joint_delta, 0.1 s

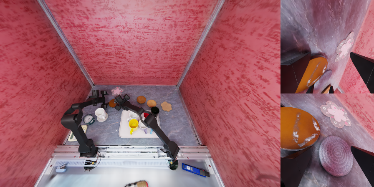R joints 49 146 115 -12 20 -16, 472 141 28, 72 29 -63, 64 -65 42, 85. L joints 6 114 68 -3 18 -86, 493 300 37, 64 -25 -72, 75 1 66, 86. Camera -52 -60 795, 64 -1 -77, 0 -100 1

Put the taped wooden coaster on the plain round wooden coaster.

R502508513497488501501 L494502499495512493501
